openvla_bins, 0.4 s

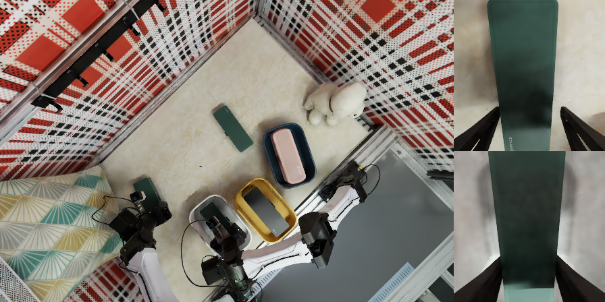R -5 317 834, -15 -15 98, 78 -62 2, 68. L -288 235 848, -8 -19 98, 90 -43 -1, 87. Camera 882, 0 -3 -100

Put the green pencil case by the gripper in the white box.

128 128 129 128 128 128 153 128 128 128 128 128 128 255
